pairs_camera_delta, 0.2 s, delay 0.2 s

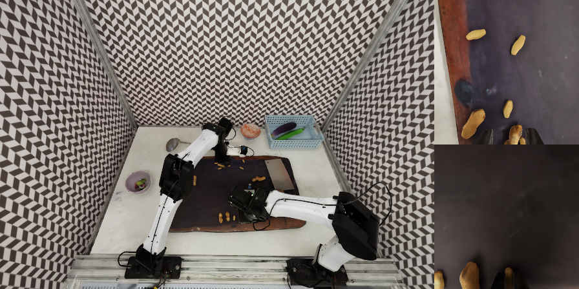R 130 302 812, 0 48 88, 100 -2 1, 8. L 47 79 947, 30 56 78, -5 82 -57, 27. Camera 865, 1 -63 -77

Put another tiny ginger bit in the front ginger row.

R: position x=-1 y=+1 z=-2 rotation rx=-0.6 ry=-0.5 rz=-0.1 grip=-8 | L: position x=+0 y=+0 z=+0 rotation rx=+0.0 ry=+0.0 rz=+0.0 grip=+1
